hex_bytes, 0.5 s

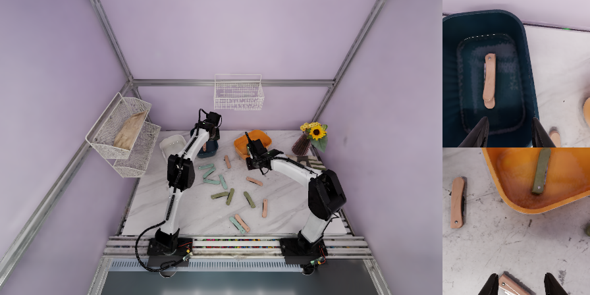R 173 777 513, -8 86 50, 98 -3 21, 42. L -67 742 686, -5 82 57, 99 -2 10, 41. Camera 885, 0 78 63, 100 0 0

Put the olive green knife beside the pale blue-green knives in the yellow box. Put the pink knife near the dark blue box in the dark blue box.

1AA5DE6998EC68466690525BB5A8818E7766738905
